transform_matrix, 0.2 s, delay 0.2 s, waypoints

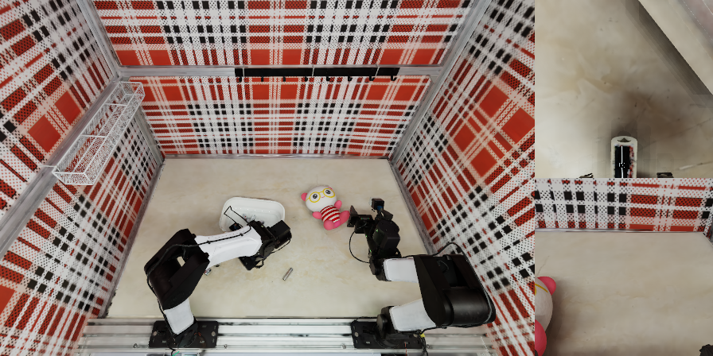R 379 -306 116, 97 -6 -22, -5 -100 4, 87. L 234 117 41, 26 26 -93, 69 -73 -1, 33. Camera -114 51 886, 64 0 -77, 0 -100 0
right matrix: 0.219 -0.055 0.974 0.379 0.026 -0.998 -0.062 -0.306 0.975 0.039 -0.217 0.116; gripper: 0.087
left matrix: 0.677 0.687 0.265 0.234 0.635 -0.726 0.262 0.117 0.372 -0.009 -0.928 0.041; gripper: 0.033

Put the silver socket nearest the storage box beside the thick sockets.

right matrix: 0.218 -0.054 0.974 0.379 0.026 -0.998 -0.062 -0.305 0.976 0.038 -0.216 0.116
left matrix: 0.692 0.673 0.263 0.236 0.621 -0.740 0.257 0.119 0.368 -0.015 -0.930 0.025
